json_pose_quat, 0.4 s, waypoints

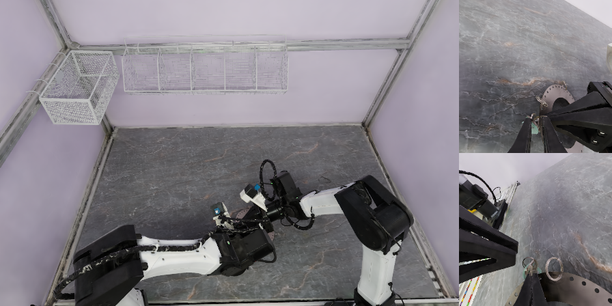R 248 16 71, -25 91 -32, 86 6 -50, 2. L 230 46 101, 78 0 -63, 25 -92 31, 11. Camera -119 62 871, 64 -1 -77, -2 -100 0
{"right": {"position": [0.248, 0.016, 0.071], "rotation": [0.542, -0.653, -0.485, -0.211], "gripper": 0.002}, "left": {"position": [0.230, 0.046, 0.101], "rotation": [0.086, 0.883, 0.185, 0.423], "gripper": 0.011}}

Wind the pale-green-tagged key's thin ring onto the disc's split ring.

{"right": {"position": [0.247, 0.015, 0.070], "rotation": [0.543, -0.653, -0.485, -0.209], "gripper": 0.000}, "left": {"position": [0.232, 0.048, 0.102], "rotation": [0.081, 0.878, 0.191, 0.432]}}
